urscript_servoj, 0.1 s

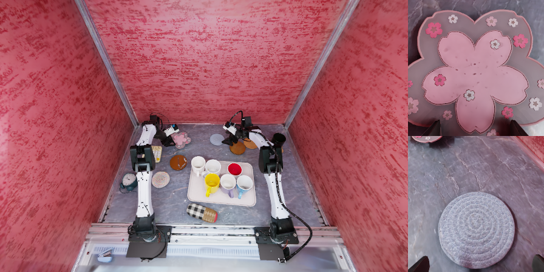R joints 8 152 130 -35 -46 -46, 583 -100 49, 28 76 -59, 93 -35 -2, 95. L joints 6 150 137 -65 30 61, 550 270 39, 22 -49 -84, -86 -50 6, 66. Camera -149 37 928, 64 1 -76, 1 -100 0
servoj([0.1392, 2.6442, 2.2659, -0.6069, -0.8040, -0.8010]) # right
rq_move(2) # right
servoj([0.0990, 2.6136, 2.3858, -1.1299, 0.5306, 1.0660]) # left
rq_move(79) # left

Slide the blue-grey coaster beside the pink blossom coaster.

rq_move(0) # right
servoj([0.0999, 2.5782, 2.3797, -1.1156, 0.5479, 1.0733]) # left
rq_move(86) # left
